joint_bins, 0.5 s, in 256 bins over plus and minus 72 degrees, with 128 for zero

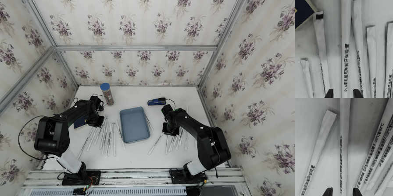R joints 20 90 57 -58 1 33, 236 -212 58, 2 0 -100, -21 -98 -1, 21. L joints -7 100 67 -58 0 1, 299 267 57, 1 1 -100, -14 -99 -1, 20. Camera -128 -52 861, 64 -2 -76, -2 -100 1

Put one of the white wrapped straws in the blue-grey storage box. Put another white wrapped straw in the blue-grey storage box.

128 128 128 128 128 128 59 128 128 128 127 128 128 56
